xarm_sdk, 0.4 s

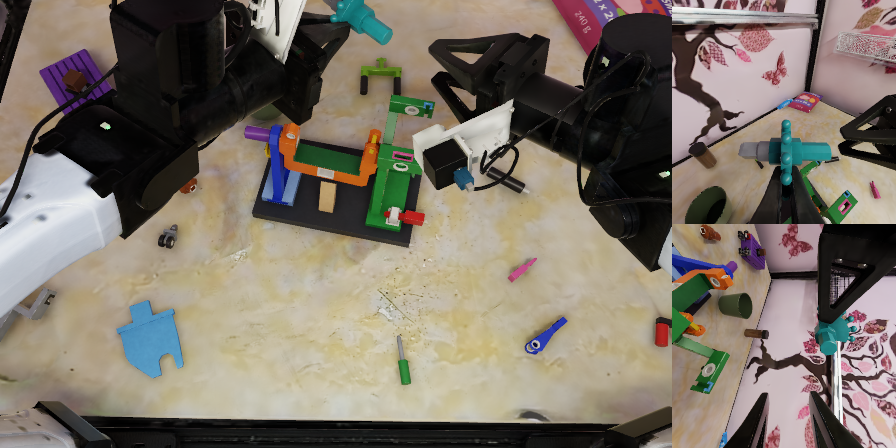R 363 -90 274, 65 73 -24, 15 18 97, 38. L 380 22 304, 70 -67 -24, -69 -72 0, 8. Camera -2 12 712, 41 1 -91, 1 -100 -1
right.set_servo_cartesian([363.0, -89.9, 273.8, 103.7, 0.4, 138.4])
right.set_gripper_position(348)
left.set_servo_cartesian([380.0, 21.7, 304.2, -179.8, -76.1, -44.2])
left.set_gripper_position(72)

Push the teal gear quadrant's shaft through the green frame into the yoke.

right.set_servo_cartesian([352.7, -47.3, 301.5, 89.5, 14.4, 135.5])
right.set_gripper_position(347)
left.set_servo_cartesian([380.1, 21.7, 300.6, -180.4, -75.5, -43.5])
left.set_gripper_position(0)
